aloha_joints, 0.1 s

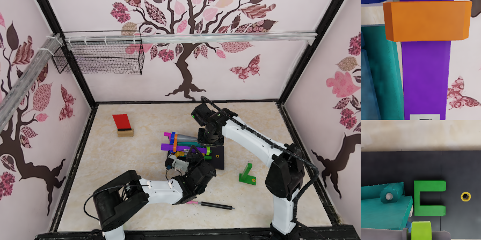R joints 37 113 104 -68 10 44, 359 -68 148, 29 -1 -96, -13 -99 -3, 12. L joints -63 102 50 26 -59 -108, 320 1 152, 98 -1 -21, 21 -8 98, 18. Camera -126 64 894, 64 -1 -77, -3 -100 0
[-1.100, 1.776, 0.876, 0.460, -1.037, -1.885, 0.20, 0.649, 1.972, 1.817, -1.185, 0.182, 0.771, 0.13]

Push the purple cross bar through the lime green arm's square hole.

[-1.111, 1.785, 0.885, 0.475, -0.963, -1.857, 0.00, 0.647, 1.978, 1.819, -1.177, 0.161, 0.773, 0.00]
